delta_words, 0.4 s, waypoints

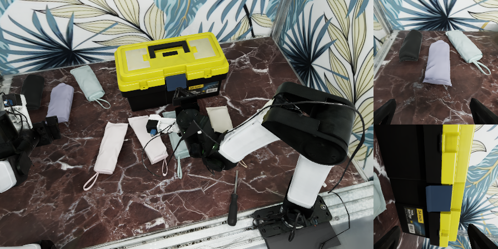R -20 588 472, -26 19 95, -5 -98 18, 85. L -432 601 407, -20 49 85, 97 -2 23, 93. Camera 722, 0 83 56, 100 0 0

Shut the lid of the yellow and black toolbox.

R right 14 up 5 near 19 tipnear 1 cw 2 tipright 1 open 9 L right 0 cw 1 open 1
